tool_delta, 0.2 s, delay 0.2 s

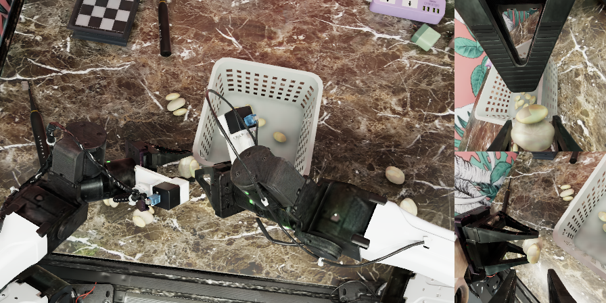R -31 679 200, -65 62 44, 76 51 40, 32. L -77 721 223, 85 43 29, -3 60 -80, 41. Camera 883, -1 94 33, 100 1 0

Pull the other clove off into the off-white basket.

R496500511500500500501 L500500500500500500459
